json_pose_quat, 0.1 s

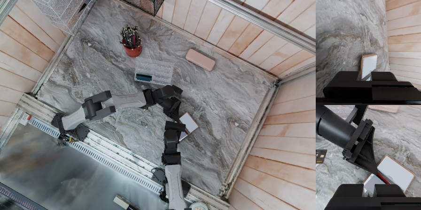R 238 -185 25, 66 20 -72, 29 -96 0, 0. L 297 -182 23, -5 -88 -47, -20 -45 87, 1. Camera 188 -124 1182, 12 6 -99, 47 -88 0
{"right": {"position": [0.238, -0.185, 0.025], "rotation": [0.053, -0.918, -0.136, -0.370], "gripper": 0.000}, "left": {"position": [0.297, -0.182, 0.023], "rotation": [0.514, 0.852, -0.099, 0.028], "gripper": 0.001}}

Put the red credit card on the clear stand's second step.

{"right": {"position": [0.237, -0.184, 0.018], "rotation": [0.054, -0.918, -0.138, -0.369]}, "left": {"rotation": [0.514, 0.851, -0.102, 0.027], "gripper": 0.000}}
